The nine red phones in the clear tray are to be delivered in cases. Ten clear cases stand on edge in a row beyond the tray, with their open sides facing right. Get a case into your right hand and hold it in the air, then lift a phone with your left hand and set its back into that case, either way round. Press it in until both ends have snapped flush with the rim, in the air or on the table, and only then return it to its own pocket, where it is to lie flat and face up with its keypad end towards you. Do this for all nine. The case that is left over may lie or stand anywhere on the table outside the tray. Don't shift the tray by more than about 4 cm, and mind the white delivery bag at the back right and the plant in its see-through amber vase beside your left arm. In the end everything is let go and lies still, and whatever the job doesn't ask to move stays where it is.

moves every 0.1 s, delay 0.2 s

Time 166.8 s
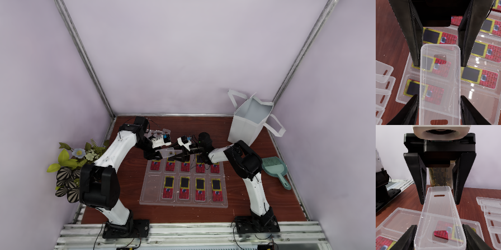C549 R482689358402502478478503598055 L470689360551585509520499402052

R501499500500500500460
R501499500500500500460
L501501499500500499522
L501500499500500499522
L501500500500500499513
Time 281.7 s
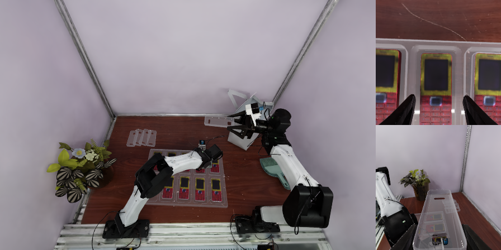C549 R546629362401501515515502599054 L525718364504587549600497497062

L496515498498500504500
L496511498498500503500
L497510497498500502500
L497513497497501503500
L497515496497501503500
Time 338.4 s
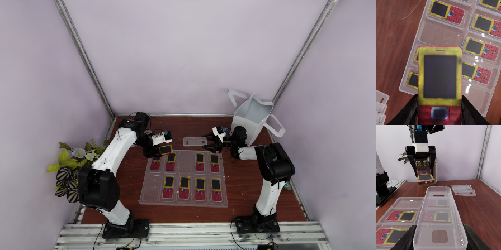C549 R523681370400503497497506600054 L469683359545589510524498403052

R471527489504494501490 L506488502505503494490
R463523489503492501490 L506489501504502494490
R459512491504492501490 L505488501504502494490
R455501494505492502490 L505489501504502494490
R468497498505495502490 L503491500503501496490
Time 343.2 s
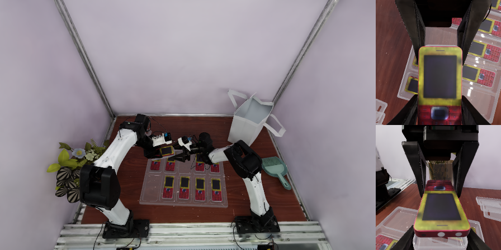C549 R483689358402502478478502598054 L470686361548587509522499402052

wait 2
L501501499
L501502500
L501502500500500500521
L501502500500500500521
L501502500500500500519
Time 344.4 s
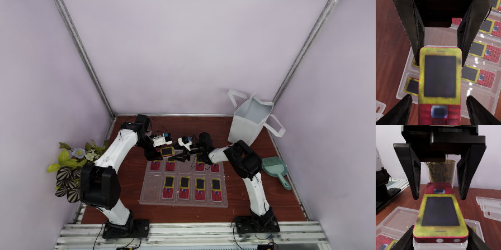C549 R483689358402502478478502598054 L471687360548587509522498402072

L500514500
L500509502
L500503504502500500460
L500501503501500500460
L500500501500500500460
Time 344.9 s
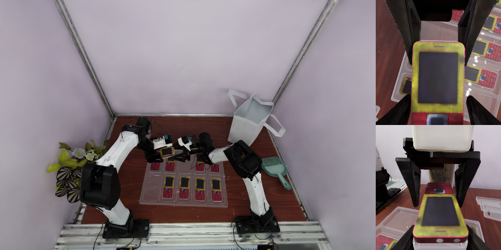C549 R483689358402502478478502598054 L471691360548587508522497402063

L500500501500500500460
L500500501500500500460
L500500501500500500460
R500499500501500500527
R500499500501500500527
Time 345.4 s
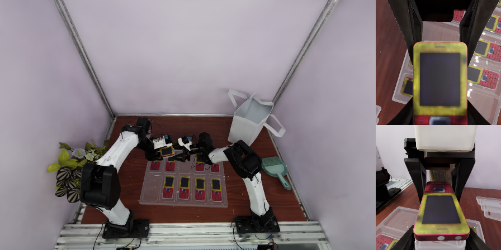C549 R483689358402502478478502598054 L471691360548587509522498402052

R500499500501500500523
hold
L500498501
L500498501
R500500500522499505500 L500498501
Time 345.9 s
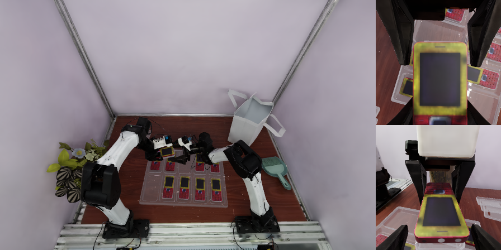C549 R483689358402502478478502598080 L471692360548587508522497402052

R500500500544499510500 L500498501
R500500500561499514500 L500498501
R501501499570499515500 L500498501
R501502499575499516500 L500498500
R501502499577499517500 L500498500
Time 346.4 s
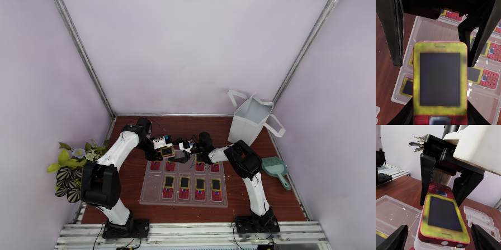C549 R483690358402501478479462590080 L471692360548587508522497402052

R501502499578499517500 L500498500
R501502499578499517500 L500498500
R492501497556499512471
R485501495533499507471
R482501495515499503484
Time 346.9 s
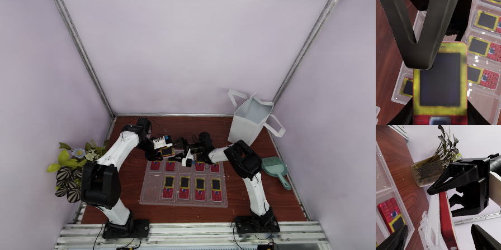C549 R482692360402500478495403523073 L471692360548587508522497402052

R483505495505500500500
R486510498
R489511500497501497500
R490511500496501497500
R490510500495501497500
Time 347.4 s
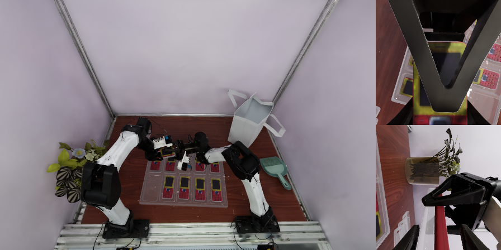C549 R476689358403499476502400500051 L471692360548587508522497402052

R492510499495501497500
R495511500495501497490
R498511500496500497490
R499510501496500497494
R499510501496500497500
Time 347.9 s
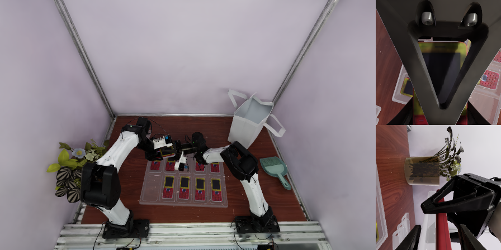C549 R473689357403499477501400500044 L471691360548587509522498402052

R499510501496500497500
R500509500497500498500
R500506500498500498483
R500502500499500499483
R500500500499500500491
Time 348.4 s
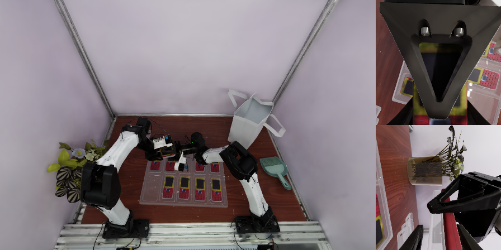C549 R473691358403500477499400503037 L471691360548587509522498402052

R501503499
R501503499
R501503499
R501503499 L501499500500500499515
R501503499 L501499500500500499515
R501503499 L501499500500500499514
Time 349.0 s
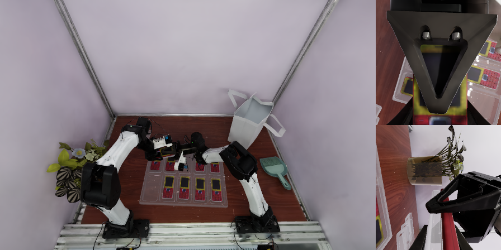C549 R472691358403500477499400503025 L470692360548588509522498402052

hold
R500497500
R500496500
R500496500502500501476 L499498500
R500497500502500501476 L499495500
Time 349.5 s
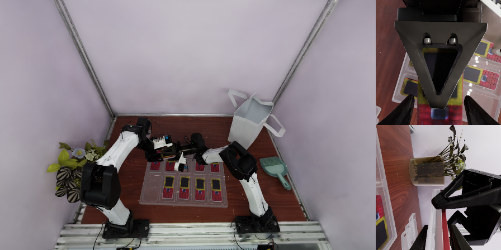C549 R473693357403501477498400505024 L471691360549587509522498402066

R500496500502500501490 L500495500
R500497500502500501489 L500496500
R500497500502500501489 L499499498
R500497500 L499500497
R500497500 L499500497
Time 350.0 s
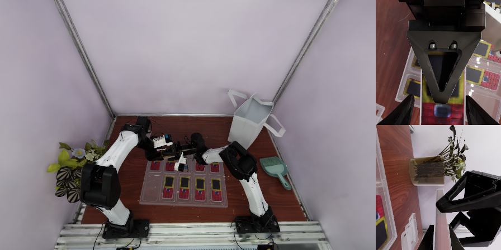C549 R473693357403501477498400505012 L471690361549587510522499402066

R500497500 L499500497
R500497500 L499501497
R500497500 L499501498
R500497500 L499501499
R500497500
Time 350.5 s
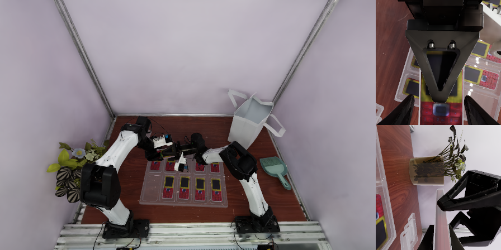C549 R473693358403501477498400504012 L471690361549587509522498402066

R500498500
R500498500
R500498500
R500498500
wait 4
L500501500500500500460
L500501500500500500460
L500501500500500500460
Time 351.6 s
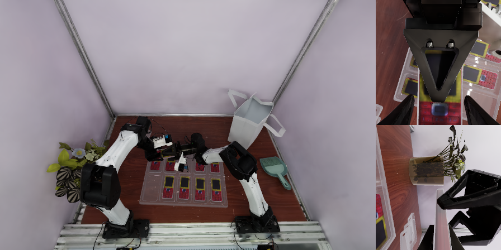C549 R473692358403501477498400504012 L471690360549587509522498402061

L500501500500500500460
L500501500500500500460
R500498500500500500539
R500499500500500500539
R500498500500500500528
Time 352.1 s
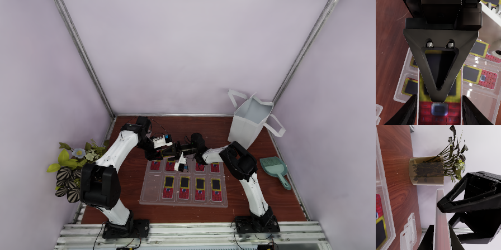C549 R473692358403501477498400504017 L471690360549587509522498402055

hold
hold
hold
hold
R515501504500500500516
R529501507501500501516
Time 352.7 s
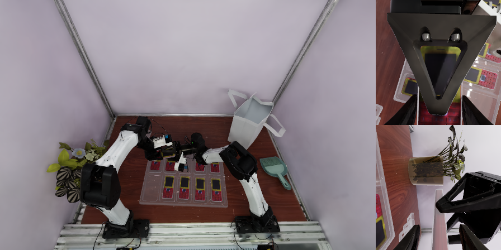C549 R473692358403501477498400504050 L471690360549587509522498402055

R531502506501500501508
R538501510502500501529
R541500509501500500529
R545501507501499500516
R533501504
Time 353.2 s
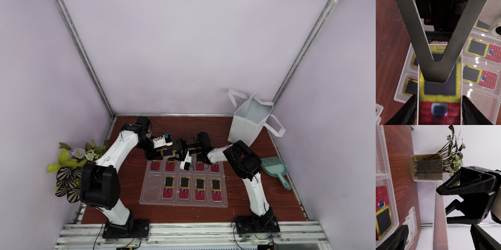C549 R481692360402500479499400503086 L471690361549587509522498402055

R533500504501500500500 L506504501500495500490
R535499503500502499500 L511506502500490499490
R542498504500504499500 L516507504500485499490
R542487510501505499500 L518503507502483499490
R538481513500505500500 L517500510504481499490
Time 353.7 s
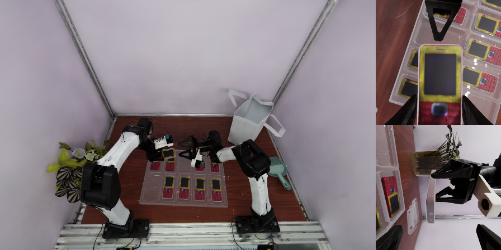C549 R496690364401501483499400502094 L473693360548587509526495404055

R533477512499504499500 L517500512504479499490
R529476510497504499500 L516500513504478499490
R528477509494503498500 L516500514504478498490
R528477509494503498500 L515500515504478498490
R520488506493502498500 L510497514504483498490
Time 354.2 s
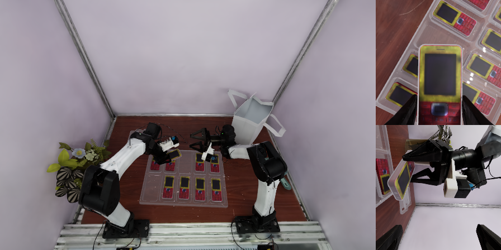C549 R509678370400499492501400496094 L480696360546587517545494411055

R519485505493502498500 L511496515505483498490
R521481505493502498500 L512497514505482499490
R526473506494503499500 L515499512505481499490
R521479506495503499500 L511497511505485499490
R512492504494501499500 L513498514505481498490
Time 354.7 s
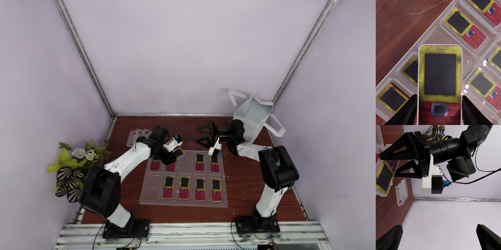C549 R518668372400500497500400498094 L485699361542587526561494421055

R504505502493499499500 L516501516505477498490
R502509503493499499500 L523504516505473498490
R501509503494499499500 L524508517504470498490
R501509503494499499500 L523511519504468498490
R501508503495499499500 L521511520504467498490
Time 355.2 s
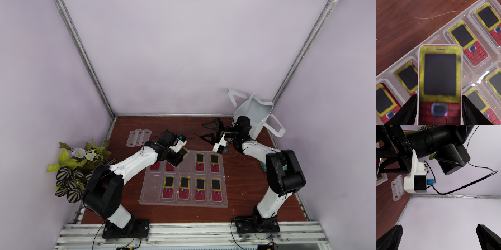C549 R522662373400499499501400497094 L493701362536586535576494436055

R501508504496500499500 L522507522505466497490
R501506504 L523503524506466497490
R501504503 L519503524508466496490
R500501502 L512506521508467496490
L503505517507474497490
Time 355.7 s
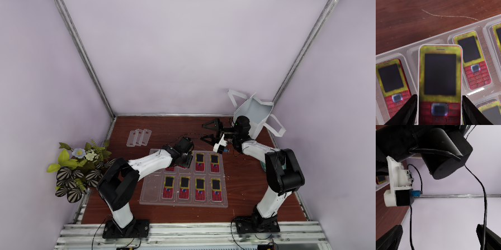C549 R522664373400500498500400502094 L502709362522588543593494464055

L499504516506481499490
L499502515506487500490
L500502514505491501490
L501504512505493502490
L502503511504494502490
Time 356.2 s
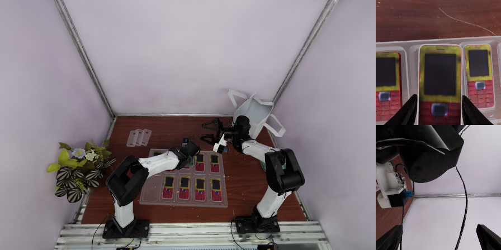C549 R522664373400500498500400503094 L503714364512587548599493487055

L502502511505495502490
L502502510504495502490
L502502510505496502490
L502500510505496502490
L502497510505497501490
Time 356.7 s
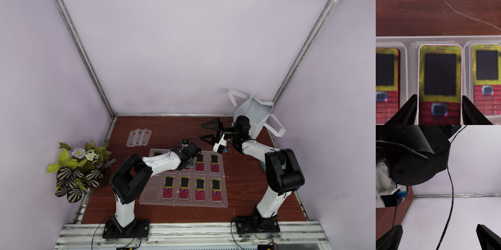C549 R522664373400500498500400502094 L502717363509588547599494491055

L502496511505497501490
L502496511505498501490
L502496511505498501490
L502496511505498501490
L501496509504498501490
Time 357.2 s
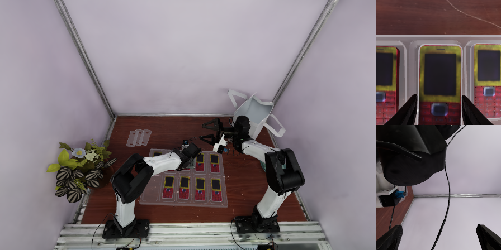C549 R522664373400500498500400502094 L502718364508588547600495492055

L501496506503499501490
L500497503
hold
hold
hold
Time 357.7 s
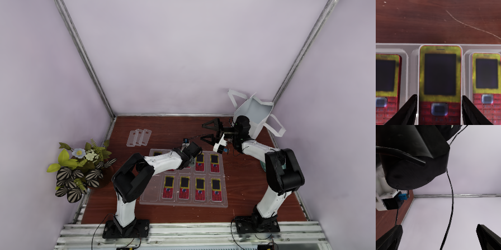C549 R522664373400500498500400502094 L503717366507586551600496494055

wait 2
L500507498499500501490
L499513498497500503490
L498518497496500504490
L496519497496500504490
L496516496497500503490
L496512497497500503490
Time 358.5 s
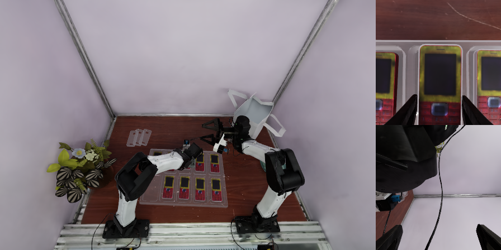C549 R522664373400500498500400502094 L503721366504587549600498494055

L496512497497500503490
L496512497497500503490
L497508497498500502514
L497506497498500501506
L497506497
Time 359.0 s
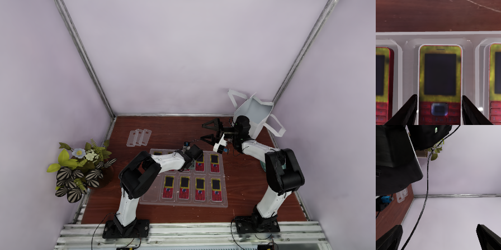C549 R522664373400500498500400502094 L502725365502588547600501494056

L497505497
L497505497
L497505497
L497505497
L497504497
L498503497
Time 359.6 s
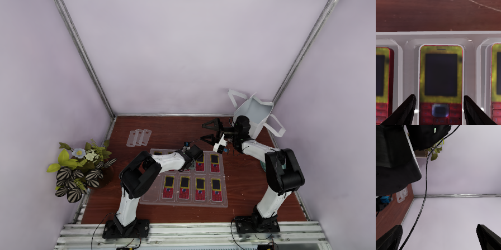C549 R522664373400500498500400502094 L502725365501588547600502494061

L501481500503500496500
L504459503507500492500
L506438505509500491500
L508420507511500491500
L494432514509501496500
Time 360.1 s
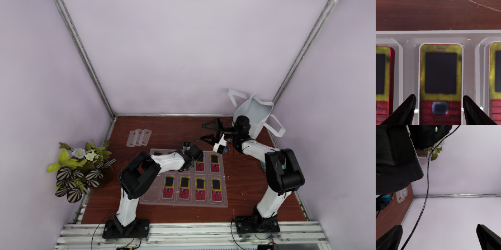C549 R522664373400500498500400502094 L502722365503588548600500494061

L478449520506501502500
L474471514503501505500
L465484517502501507508
L465485520503502506508
L462484523504502505505
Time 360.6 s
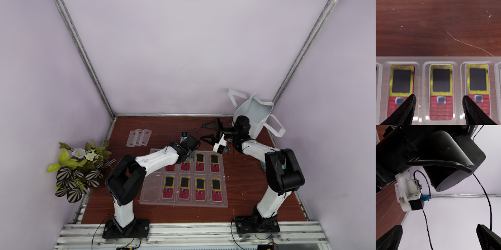C549 R522664373400500498500400502094 L499706370506584554600497493063

L460484525504502505500
L461486524504503505500
L463486524504505504500
L464487524505505504500
L464486525505505504500
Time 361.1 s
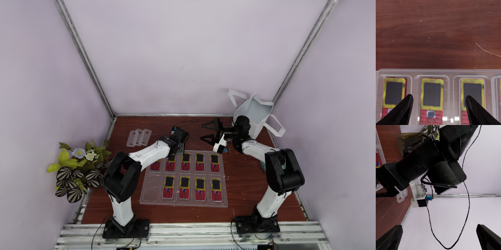C549 R522664373400500498500400502094 L483705379499584554600505494069

L465486525505505504500
L465486527505505504500
L465487529506505504500
L466487530506505504500
L467488532506505505500
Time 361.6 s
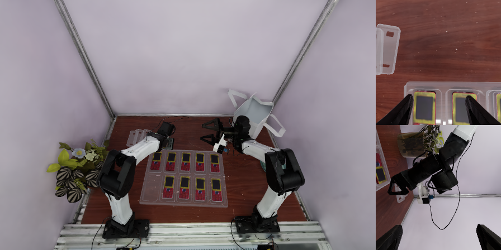C549 R522664373400500498500400502094 L467705387494584554599511493069

L467490533505504505500
L467490533505504505500
L466490533505504505500
L465489533505505505500
L465489533506505505500
